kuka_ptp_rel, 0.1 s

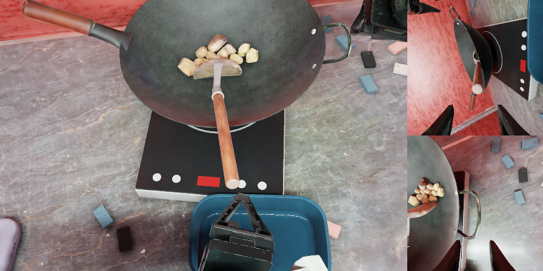R joints 5 122 136 -77 -15 15, 483 -213 242, 41 27 -87, -2 -95 -31, 32. L joints -90 91 82 -70 -67 22, 152 4 264, 92 -8 -38, -35 22 -91, 49. Camera 12 5 725, 49 9 -87, 4 -100 -8

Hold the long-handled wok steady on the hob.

END
